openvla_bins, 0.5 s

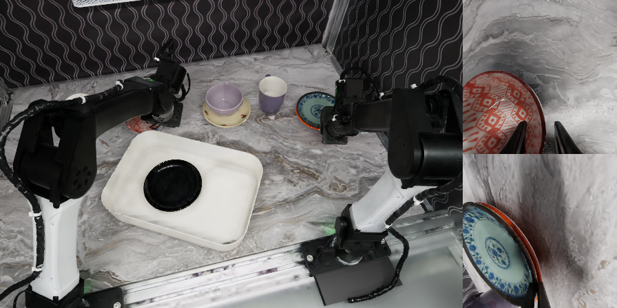R 279 -77 876, 1 -1 100, -3 100 1, 4. L -199 -106 862, -20 7 98, 97 16 19, 32. Camera 723, 0 -55 -84

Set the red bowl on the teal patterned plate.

128 126 128 129 128 128 0 128 128 128 128 128 128 88
